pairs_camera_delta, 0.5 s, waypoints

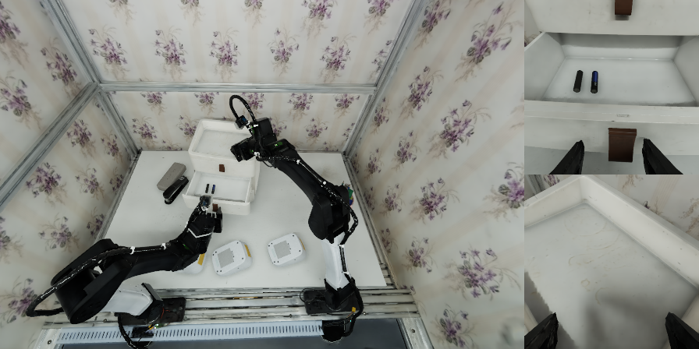R -77 -116 891, -52 -17 83, 77 -52 38, 89. L -189 135 868, 7 -49 87, 100 8 -3, 47. Camera 882, 3 -64 -77

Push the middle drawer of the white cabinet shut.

R: position x=+6 y=+26 z=+13 rotation rx=-1.8 ry=+0.7 rz=-0.5 grip=+1 | L: position x=+18 y=-60 z=+41 rotation rx=+6.0 ry=+1.8 rz=+1.3 grip=-1
